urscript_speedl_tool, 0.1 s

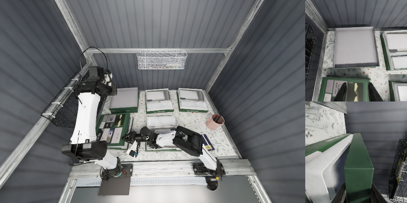R -205 697 223, -99 16 0, -16 -99 4, 30. L -269 449 459, -2 74 67, 100 0 3, 29. Camera 798, 0 78 63, 100 1 0

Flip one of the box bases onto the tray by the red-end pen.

speedl(in_tool([-0.002, -0.011, -0.003, 0.00, -0.04, -0.01]), a=5) # right
rq_move(255) # right
speedl(in_tool([0.000, 0.000, 0.000, 0.00, 0.00, 0.00]), a=5) # left
rq_move(172) # left
